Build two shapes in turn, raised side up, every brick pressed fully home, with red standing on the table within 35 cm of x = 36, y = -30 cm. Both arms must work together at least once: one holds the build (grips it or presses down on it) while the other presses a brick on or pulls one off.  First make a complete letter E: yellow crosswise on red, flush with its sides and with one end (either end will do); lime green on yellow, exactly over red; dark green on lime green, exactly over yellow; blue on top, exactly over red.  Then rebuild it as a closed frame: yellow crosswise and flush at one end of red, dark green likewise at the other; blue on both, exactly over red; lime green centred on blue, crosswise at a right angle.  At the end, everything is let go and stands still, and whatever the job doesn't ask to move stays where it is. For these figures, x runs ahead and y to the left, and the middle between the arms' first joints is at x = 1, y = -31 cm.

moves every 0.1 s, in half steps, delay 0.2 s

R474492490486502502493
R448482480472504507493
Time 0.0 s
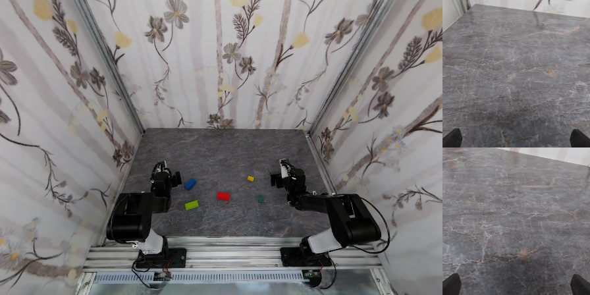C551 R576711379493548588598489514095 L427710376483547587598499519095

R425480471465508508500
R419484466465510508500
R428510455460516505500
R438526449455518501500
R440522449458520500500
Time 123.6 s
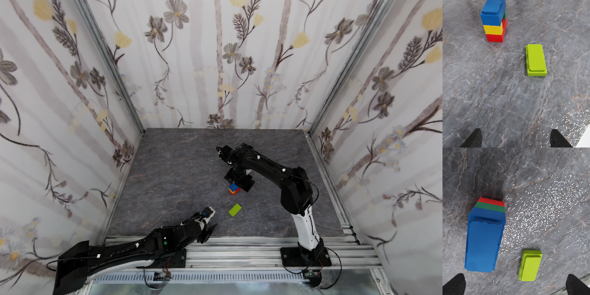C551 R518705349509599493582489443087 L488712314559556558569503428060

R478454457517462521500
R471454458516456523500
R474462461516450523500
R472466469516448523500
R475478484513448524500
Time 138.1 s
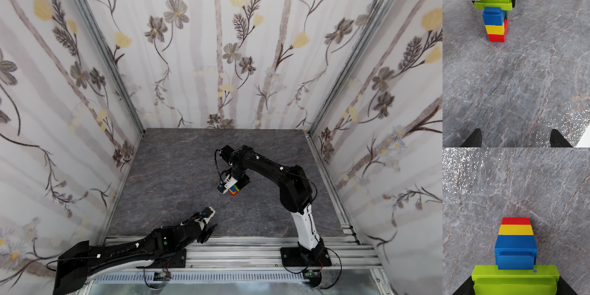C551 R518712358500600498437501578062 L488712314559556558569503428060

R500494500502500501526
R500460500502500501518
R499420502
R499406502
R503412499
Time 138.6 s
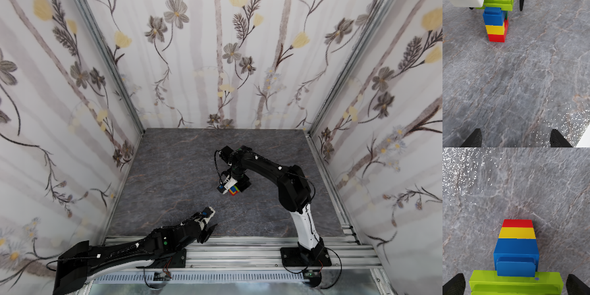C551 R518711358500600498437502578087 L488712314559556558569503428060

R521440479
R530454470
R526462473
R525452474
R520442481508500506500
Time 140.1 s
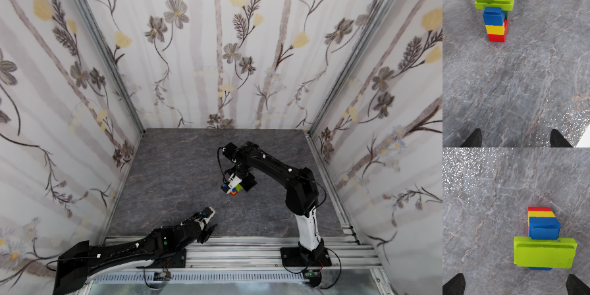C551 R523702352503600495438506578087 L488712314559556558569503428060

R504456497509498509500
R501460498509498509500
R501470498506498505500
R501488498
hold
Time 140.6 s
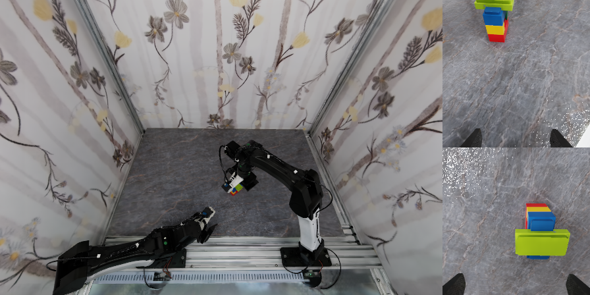C551 R523697352499600499438500578087 L488712314559556558569503428060

R501506498
R501506498
R502506501
R502504501
R502504501
R500504500
R500504500
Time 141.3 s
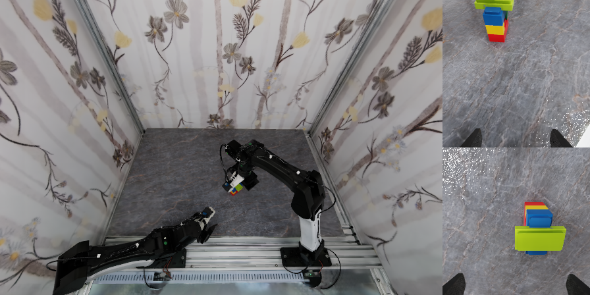C551 R523697352499600499437500578087 L488712314559556558569503428060

R500504500
hold
hold
hold
hold
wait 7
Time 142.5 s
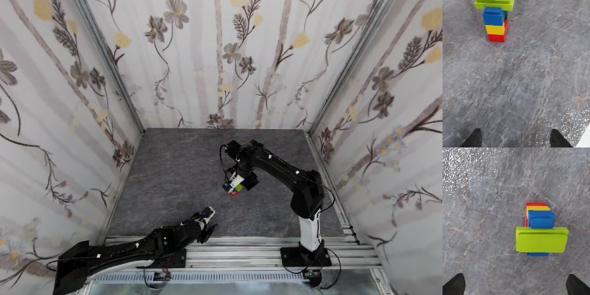C551 R523697352499600499437501578087 L488712314559556558569503428060

done
